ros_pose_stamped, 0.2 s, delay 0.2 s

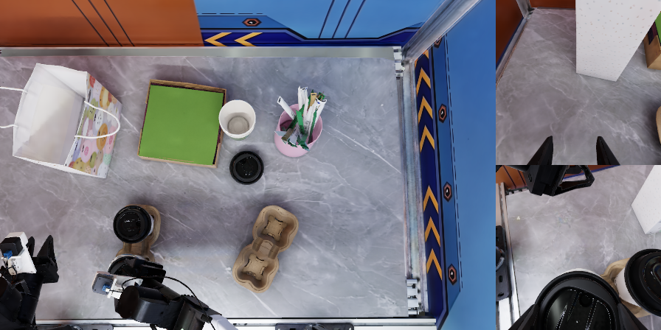R 171 135 171, 26 71 -66, 94 -34 0, 68. L 248 336 152, 81 5 -58, 7 -100 0, 38. Camera 288 -137 1152, 14 0 -99, -1 -100 0
right_pose: {position: {x: 0.1707, y: 0.1355, z: 0.1713}, orientation: {x: -0.746, y: -0.523, z: -0.337, w: 0.236}}
right_gripper: {position: 0.0679}
left_pose: {position: {x: 0.2483, y: 0.3359, z: 0.1522}, orientation: {x: -0.889, y: -0.031, z: -0.457, w: 0.015}}
left_gripper: {position: 0.0382}

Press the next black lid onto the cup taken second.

right_pose: {position: {x: 0.1755, y: 0.1456, z: 0.1590}, orientation: {x: -0.752, y: -0.514, z: -0.342, w: 0.232}}
right_gripper: {position: 0.0644}
left_pose: {position: {x: 0.2483, y: 0.3358, z: 0.1519}, orientation: {x: -0.889, y: -0.031, z: -0.457, w: 0.015}}
left_gripper: {position: 0.0385}
